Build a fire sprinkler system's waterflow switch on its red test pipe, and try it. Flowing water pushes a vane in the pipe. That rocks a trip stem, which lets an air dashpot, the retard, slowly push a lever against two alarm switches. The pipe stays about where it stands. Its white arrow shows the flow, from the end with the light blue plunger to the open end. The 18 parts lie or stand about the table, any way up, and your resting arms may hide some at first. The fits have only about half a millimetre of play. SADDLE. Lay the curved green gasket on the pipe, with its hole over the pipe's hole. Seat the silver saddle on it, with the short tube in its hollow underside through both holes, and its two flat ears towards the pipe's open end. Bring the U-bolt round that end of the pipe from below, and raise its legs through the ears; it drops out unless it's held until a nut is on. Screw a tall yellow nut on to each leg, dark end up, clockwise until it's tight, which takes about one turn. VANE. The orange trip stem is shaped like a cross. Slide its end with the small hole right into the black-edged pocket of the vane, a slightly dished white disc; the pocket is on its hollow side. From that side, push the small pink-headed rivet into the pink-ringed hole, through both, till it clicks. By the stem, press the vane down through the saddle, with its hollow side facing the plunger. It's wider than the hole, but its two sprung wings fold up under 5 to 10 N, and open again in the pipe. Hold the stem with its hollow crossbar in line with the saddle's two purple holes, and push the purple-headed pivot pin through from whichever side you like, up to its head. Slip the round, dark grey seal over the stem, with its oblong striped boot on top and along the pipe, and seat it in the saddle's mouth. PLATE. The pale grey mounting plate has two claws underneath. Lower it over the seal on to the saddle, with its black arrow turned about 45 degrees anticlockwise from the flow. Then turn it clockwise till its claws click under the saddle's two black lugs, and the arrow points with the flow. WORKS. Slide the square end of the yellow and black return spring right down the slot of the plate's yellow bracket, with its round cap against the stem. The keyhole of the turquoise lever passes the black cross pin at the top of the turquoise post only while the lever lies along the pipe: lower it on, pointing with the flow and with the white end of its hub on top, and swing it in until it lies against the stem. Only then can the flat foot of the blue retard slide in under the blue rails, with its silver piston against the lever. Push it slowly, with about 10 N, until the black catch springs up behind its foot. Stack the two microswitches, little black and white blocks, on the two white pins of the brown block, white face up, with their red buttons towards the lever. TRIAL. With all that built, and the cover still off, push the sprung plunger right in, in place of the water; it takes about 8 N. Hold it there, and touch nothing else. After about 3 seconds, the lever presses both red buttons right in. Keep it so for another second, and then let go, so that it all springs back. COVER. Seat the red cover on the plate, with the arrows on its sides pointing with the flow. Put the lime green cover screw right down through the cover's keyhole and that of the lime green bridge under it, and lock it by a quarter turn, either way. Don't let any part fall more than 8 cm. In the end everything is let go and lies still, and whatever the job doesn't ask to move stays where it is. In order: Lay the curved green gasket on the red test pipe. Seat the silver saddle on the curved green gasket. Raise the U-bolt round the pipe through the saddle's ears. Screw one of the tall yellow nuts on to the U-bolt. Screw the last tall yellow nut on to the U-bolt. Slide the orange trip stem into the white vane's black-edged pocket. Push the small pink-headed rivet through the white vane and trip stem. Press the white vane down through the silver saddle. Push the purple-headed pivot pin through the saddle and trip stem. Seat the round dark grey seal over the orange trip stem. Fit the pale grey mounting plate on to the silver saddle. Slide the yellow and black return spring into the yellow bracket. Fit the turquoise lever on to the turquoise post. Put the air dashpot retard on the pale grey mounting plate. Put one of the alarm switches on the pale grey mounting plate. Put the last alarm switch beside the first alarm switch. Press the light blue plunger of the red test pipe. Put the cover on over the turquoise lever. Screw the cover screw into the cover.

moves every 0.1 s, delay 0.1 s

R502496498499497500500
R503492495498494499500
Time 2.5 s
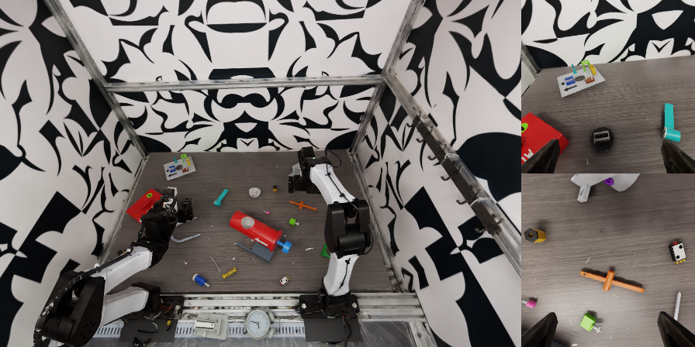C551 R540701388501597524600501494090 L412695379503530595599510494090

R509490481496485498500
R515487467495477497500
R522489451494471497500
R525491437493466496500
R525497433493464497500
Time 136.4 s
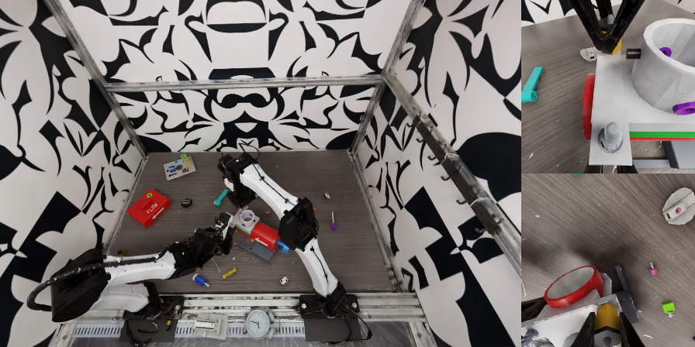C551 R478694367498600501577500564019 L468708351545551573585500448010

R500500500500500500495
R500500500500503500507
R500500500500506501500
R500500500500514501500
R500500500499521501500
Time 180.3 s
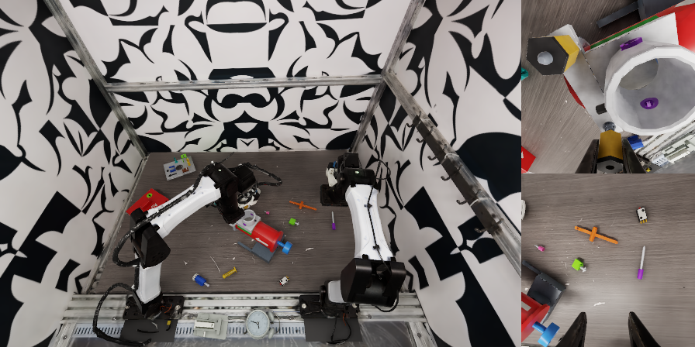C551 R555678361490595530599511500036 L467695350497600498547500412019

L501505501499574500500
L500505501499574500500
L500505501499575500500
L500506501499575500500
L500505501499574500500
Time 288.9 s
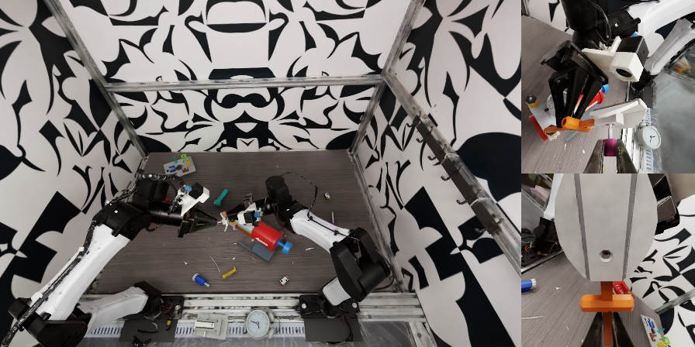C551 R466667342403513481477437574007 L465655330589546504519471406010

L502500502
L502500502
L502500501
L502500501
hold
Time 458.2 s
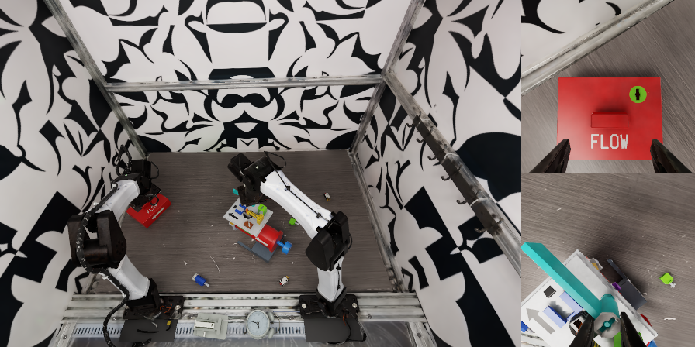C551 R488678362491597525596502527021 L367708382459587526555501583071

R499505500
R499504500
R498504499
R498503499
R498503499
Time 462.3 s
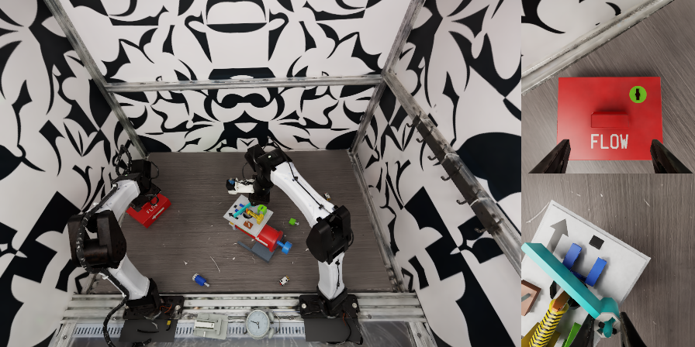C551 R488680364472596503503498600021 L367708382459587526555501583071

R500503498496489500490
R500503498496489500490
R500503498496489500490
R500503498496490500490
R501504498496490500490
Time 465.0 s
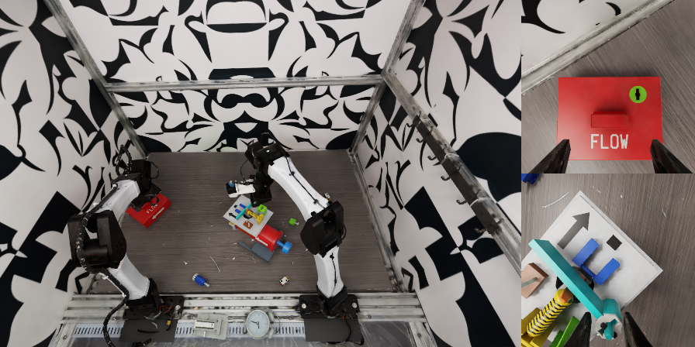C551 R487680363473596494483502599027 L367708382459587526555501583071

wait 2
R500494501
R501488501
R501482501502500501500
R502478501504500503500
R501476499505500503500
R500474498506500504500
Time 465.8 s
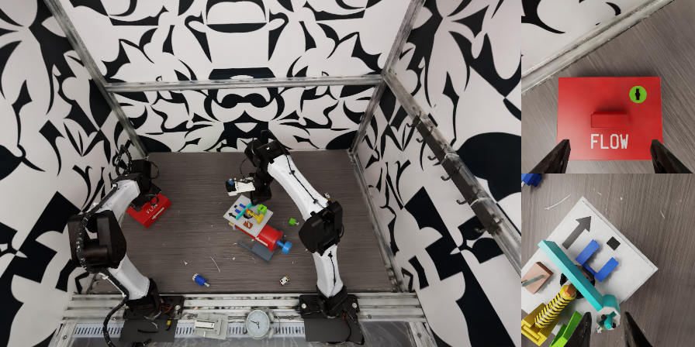C551 R488678363473596493483502599027 L367708382459587526555501583071

R489464495509502505500
R478457491512504506500
R472459481510508505504
R472467471507511502500
R476473468505514500500
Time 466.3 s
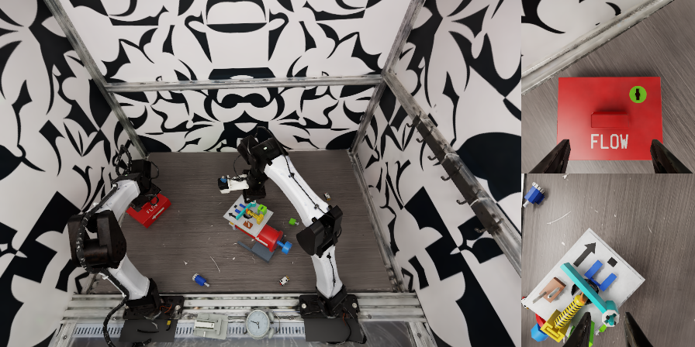C551 R480669360469595500484495599029 L367708382459587526555501583071

R487475479506513501500
R489478479505515501500
R490482475504516500500
R487486469503518499500
R490488476503514499500
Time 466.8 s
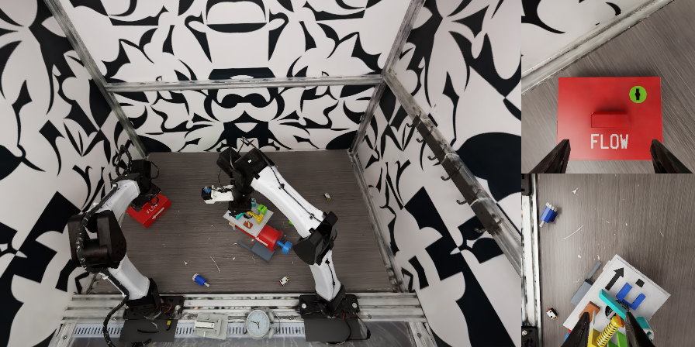C551 R472667347474597501495497600030 L367708382459587526555501583071

R486492480504515501507
R483496483505517503507
R476499481505518504500
R477493486506515506500
R475494488506515508500
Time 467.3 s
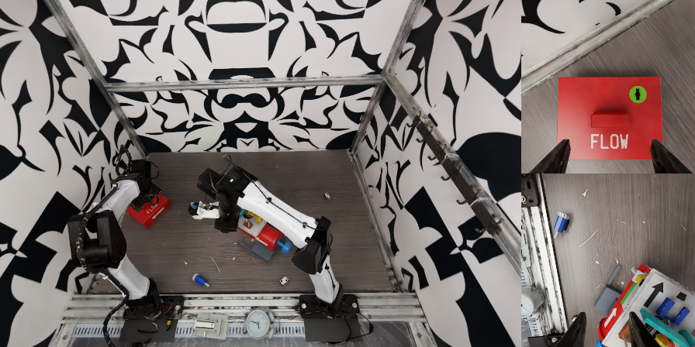C551 R465672334480598502507500600037 L367708382459587526555501583071

R475500489506516507500
R472506486505517507500
R475498489506514508500
R474501490505514509506
R473506491505515508506
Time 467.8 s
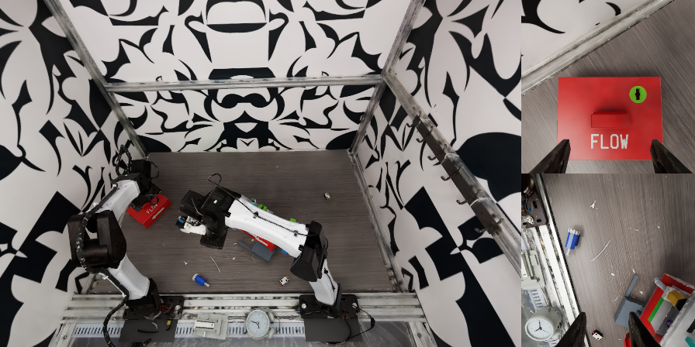C551 R457678325481598504519500598038 L367708382459587526555501583071

R471513487504516508500
R474507490505513508500
R474512490504513508500
R474516493504513507500
R473524490503514506500
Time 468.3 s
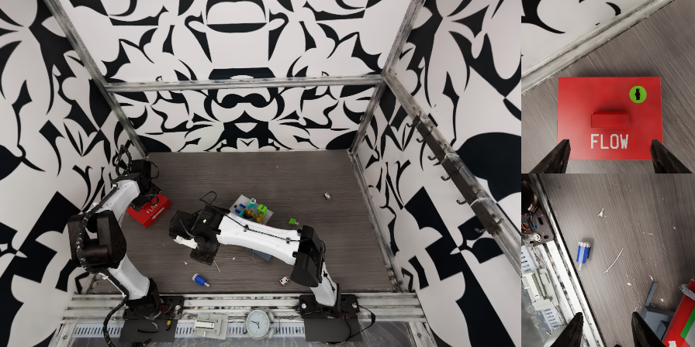C551 R451685317480598506531500595042 L367708382459587526555501583071

R475518492503511506500
R476521492503511506500
R477524494503512506500
R477529492503512506500
R479523494503510505500
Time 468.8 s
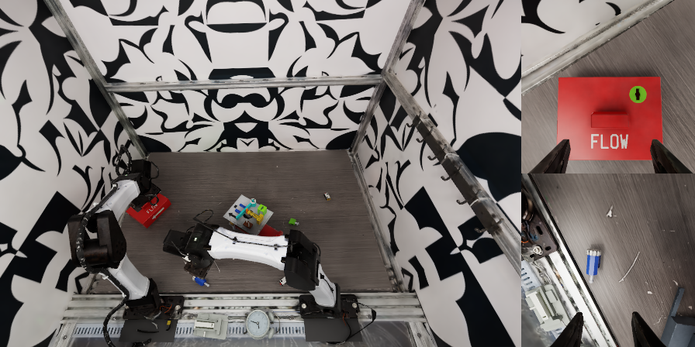C551 R446697311481598506540502592042 L367708382459587526555501583071

R480521496504509506500
R481516500504508507500
R484515501504508506500
R484514501504507506500
R485511501504506505500
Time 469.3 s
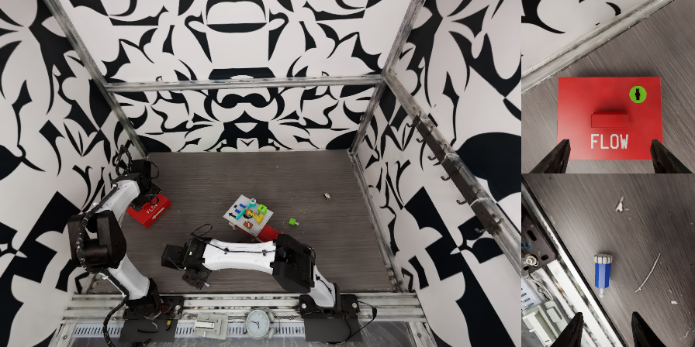C551 R443707306483598507546502589042 L367708382459587526555501583071

R487508502504505505500
R488503503504504505500
R490503504505504505500
R490504505505503505500
R490506504504503504500
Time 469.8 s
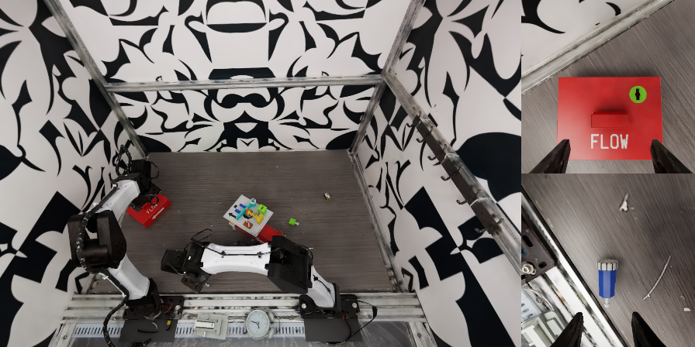C551 R442712305482598507549503587042 L367708382459587526555501583071

R490506505504503504500
R490504505504503504500
R491502504504503504500
R491499504504502505500
R492498505504502504500
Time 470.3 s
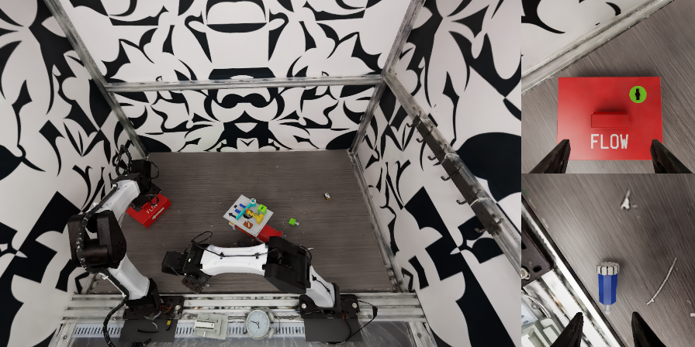C551 R441714305482598507549503587042 L367708382459587526555501583071

R492497504504502504500
R492496504504502504500
R492496505504502504500
R493496504504502504500
R495497504503502503500
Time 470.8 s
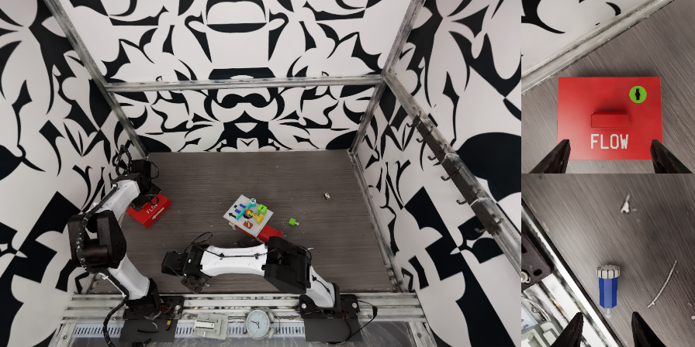C551 R440715306481598508550502587042 L367708382459587526555501583071

R497497502502501502500
R499498501
R500498500
R501498500
R501498500
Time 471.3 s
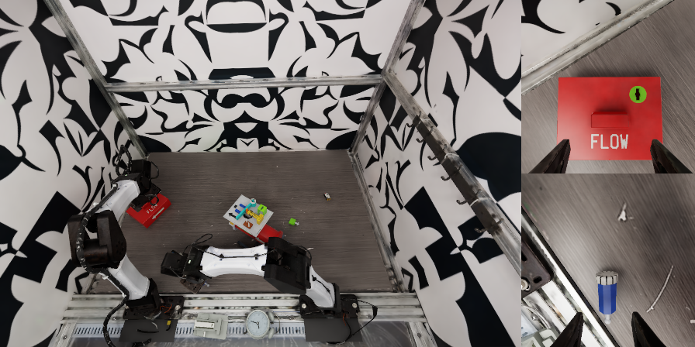C551 R439715306479597511551501586042 L367708382459587526555501583071

R500497499
R500497500
R500497500
R500497500
R500497500
R500497500
R499503501
R498510502
R497516502
R497520502
R496520502
R496521502
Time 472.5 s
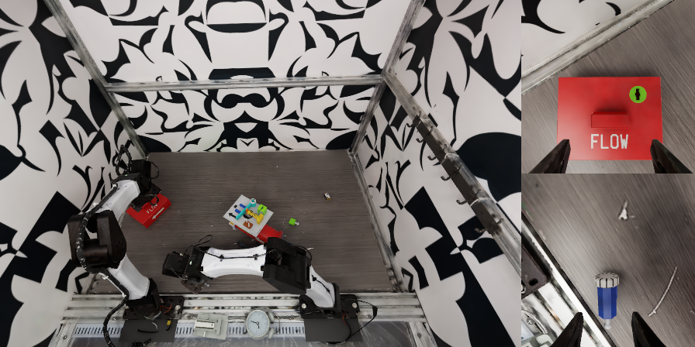C551 R439717306478597511551502586042 L367708382459587526555501583071

R496521503
R497523503
R498523502499500497500
R499523502499500496500
R500523502499500497500
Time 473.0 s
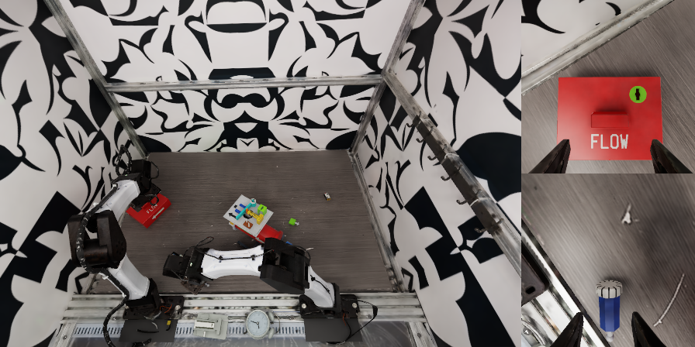C551 R438720307477597511551502586042 L367708382459587526555501583071

R499522502
R499519502
R499517501
R500517501
R501516500499499497500
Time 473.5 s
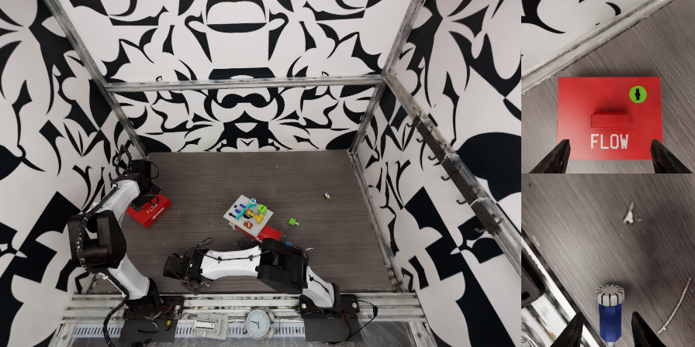C551 R437722307477597511551502586042 L367708382459587526555501583071

R501516501499499497500
R502516501499499497500
R501513500499499497460
R501508500500499498460
R500502500500499500480
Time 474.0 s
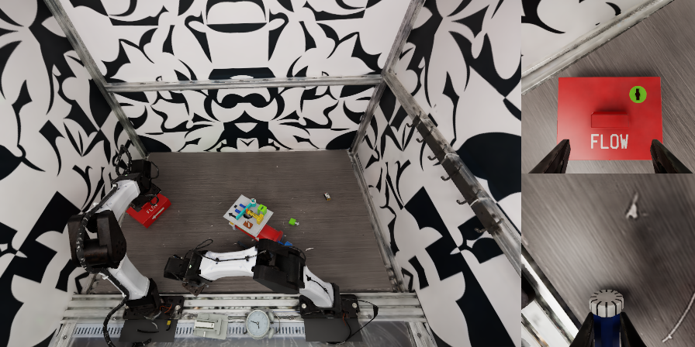C551 R437725306479597511551501586020 L367708382459587526555501583071

R500502500500500500481
R500502500500500499481
R501502500
hold
hold
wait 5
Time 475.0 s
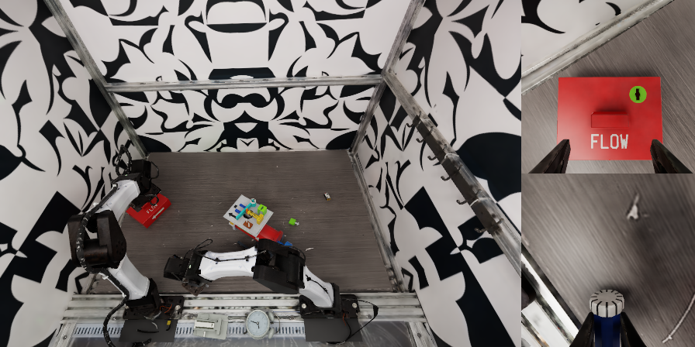C551 R437725306479597511550501586020 L367708382459587526555501583071

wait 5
R501495500
R501488500
R503471503
R505454506
R508434516
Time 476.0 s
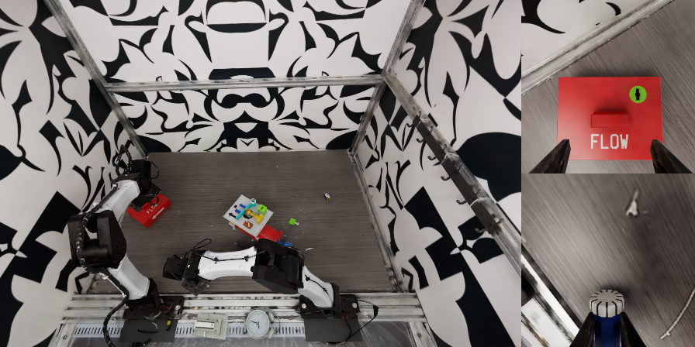C551 R438724306482598511551500586020 L367708382459587526555501583071

R511420525501501505490
R511431520501500506490
R517427524501500507490
R520424527501499507490
R524420536501498507490
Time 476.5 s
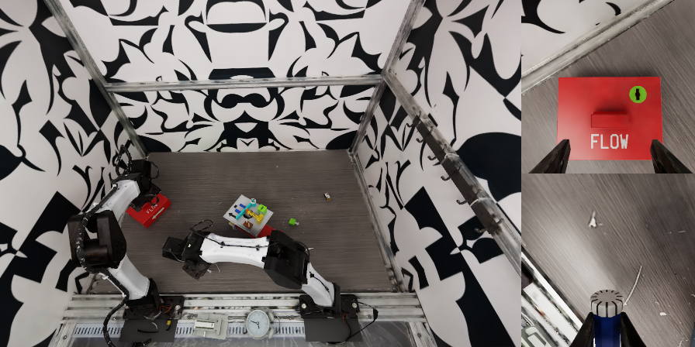C551 R442709316485598511553499585020 L367708382459587526555501583071

R518431527502498507490
R523432530502498507490
R527435532502498506490
R531432539502497506490
R532435541502498507490
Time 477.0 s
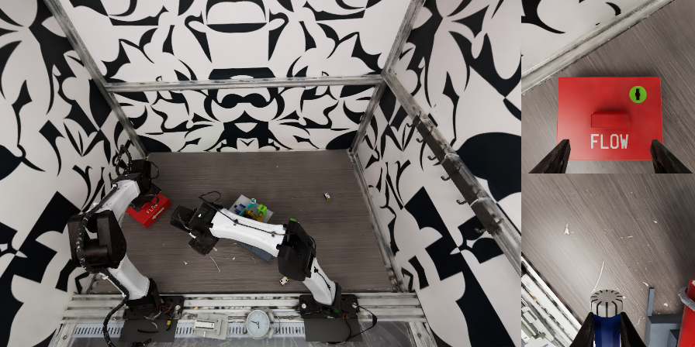C551 R449692331484598511555499584020 L367708382459587526555501583071

R531444537502498506490
R528454527502496504490
R520464514501495504490
R517471515501495503490
R519478521500496503490
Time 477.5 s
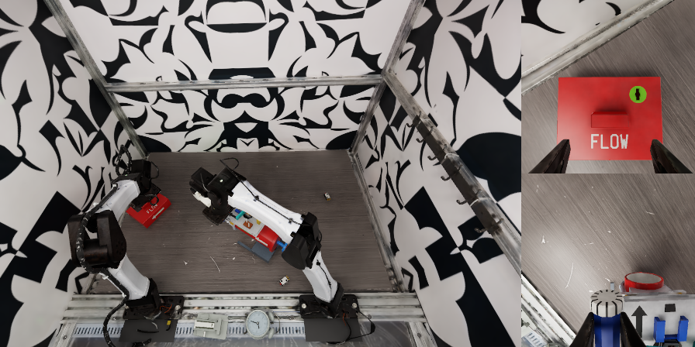C551 R459678348480597515557499582020 L367708382459587526555501583071

R520478527501497503490
R519478524501498504490
R515484518502498504490
R510489511501497504490
R507493508501496504490
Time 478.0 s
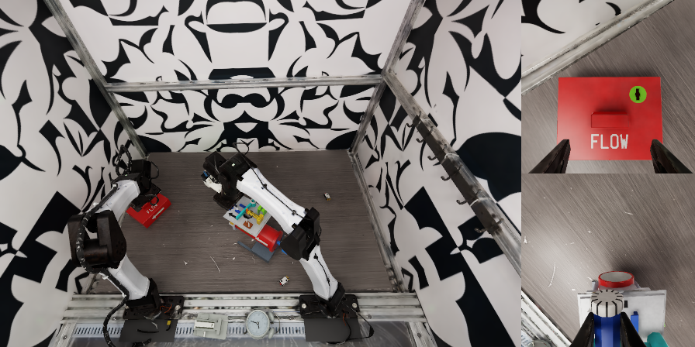C551 R467676359481597514557499582020 L367708382459587526555501583071

R505493508502497505490
R505493509502498505490
R503489508503498506490
R499486504504498507490
R498488501504498507490
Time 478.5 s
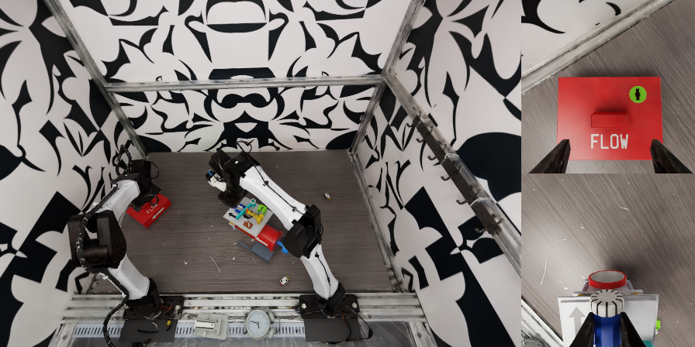C551 R469679362483598512556499583020 L367708382459587526555501583071

R498489500503498507490
R498486500504498507490
R498488500504499507490
R498488500504499506490
R498488500503499506490
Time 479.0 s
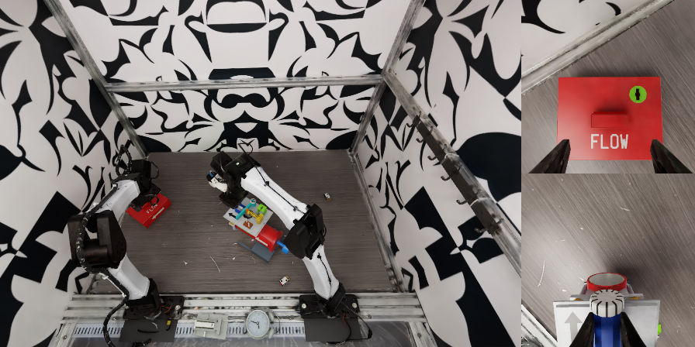C551 R469681363481597513555500583020 L367708382459587526555501583071

R498488500503499505490
R498488500503499505490
R498488500503499505490
R498488500503499505490
R498488500502499504490
R498488500502499504490
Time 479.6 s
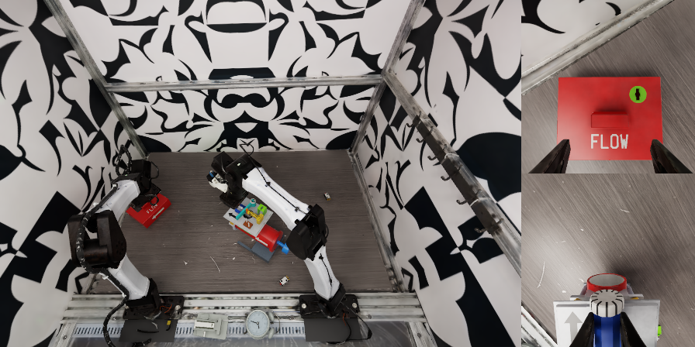C551 R469681363480597513555500583020 L367708382459587526555501583071

R499489500502500503490
R499489500502500503490
R500491500
R501493499
R502493499
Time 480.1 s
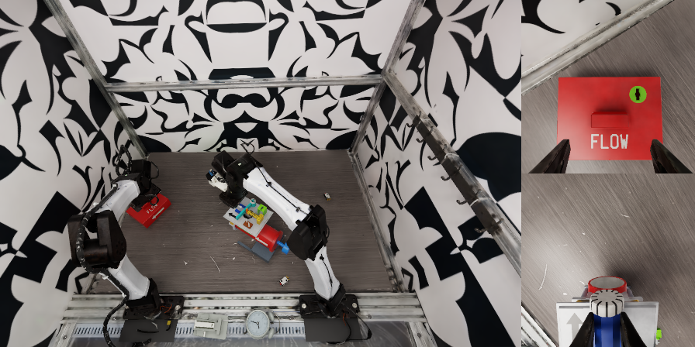C551 R469680363477596514555500584021 L367708382459587526555501583071

R502494499
R501497499
hold
hold
hold
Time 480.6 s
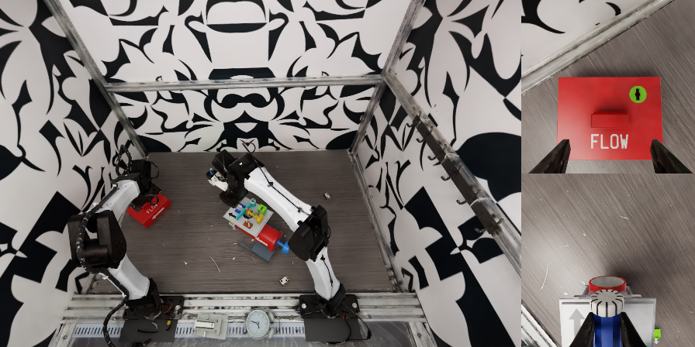C551 R469678363476596515555500584021 L367708382459587526555501583071

R501501500
R501502500
R502504500499500499490
R502505499
R502506499498500498490
R502507499
R502508499
R501508499
R501509499
R501510499
R501510499
R500508500
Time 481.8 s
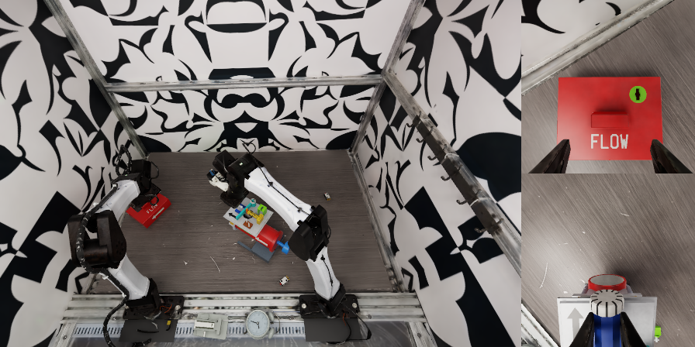C551 R469679362478596514555501584021 L367708382459587526555501583071

R500506501
R500506501
R500505500
R499505500
R499504500
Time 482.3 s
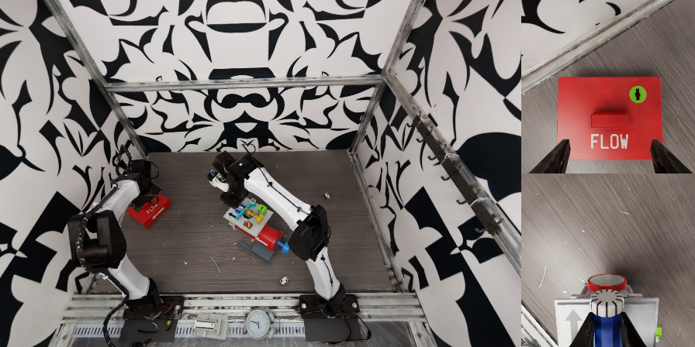C551 R470680363478597514555501583021 L367708382459587526555501583071

R499504500
R500503500
R500503500
R500503500
R500503500
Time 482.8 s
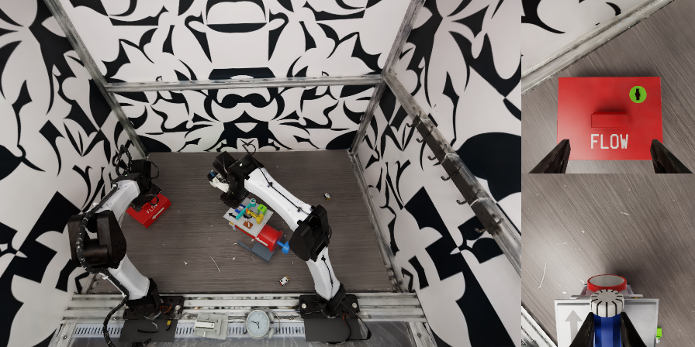C551 R470680363478596514555501584021 L367708382459587526555501583071

R500503500
R500503500
R500503500
R500502500
R500502500
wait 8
R500502500
R500503499
R501502499
R502502498
R503501498
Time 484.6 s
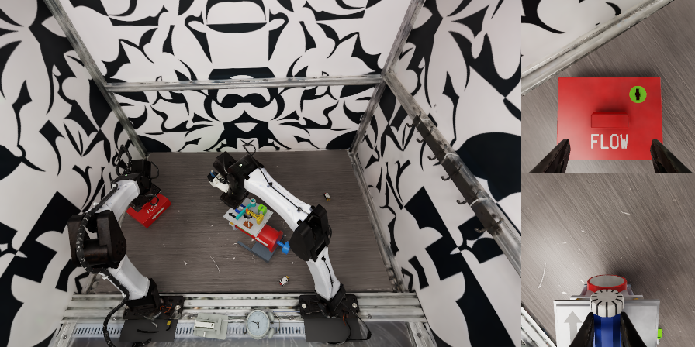C551 R470681363478596514555501584021 L367708382459587526555501583071

R504502497
R505502496
R506502496
R506502496
R507502495
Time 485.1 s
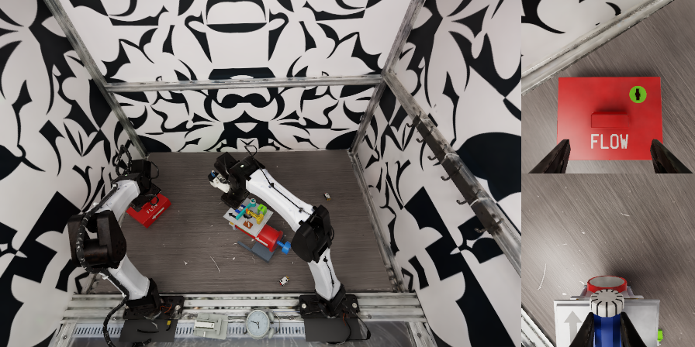C551 R470681363476596515555501584021 L367708382459587526555501583071

R507502495
R507502495
R507502495498500497490
R507502495498500497490
R507502495498500497490
R506502496
R506502496
R505501496
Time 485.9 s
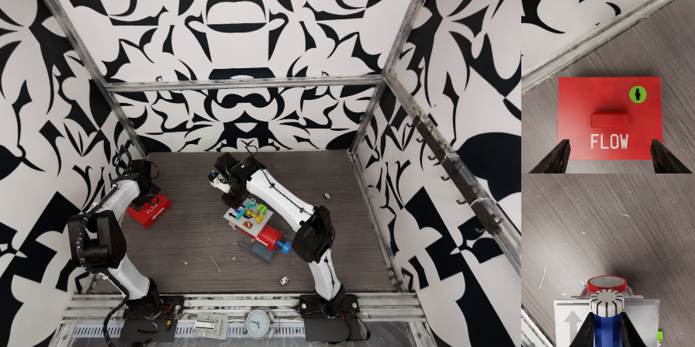C551 R470681362476596515555501584021 L367708382459587526555501583071

R505501497
R503501498
R503501499
R502501499
hold
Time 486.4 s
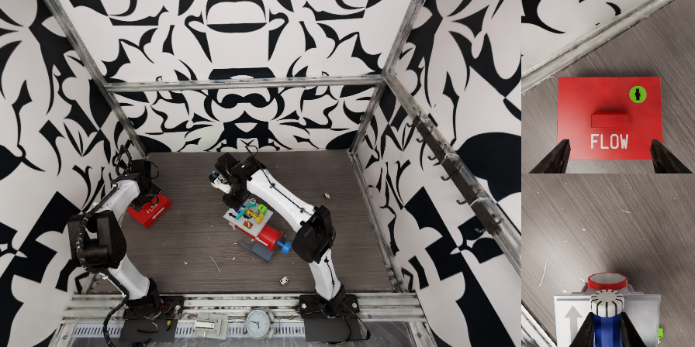C551 R471681362477596514555501584021 L367708382459587526555501583071

R502501499
R502501498
R503501498498500499490
R503501497
R503500497
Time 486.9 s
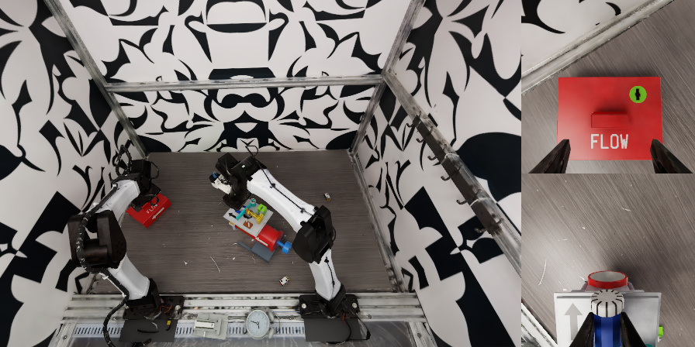C551 R471681361477597513555501584021 L367708382459587526555501583071

R504500498498501499490
R504500497498501498490
R505500497497501498490
R505500496497501498490
R504500497
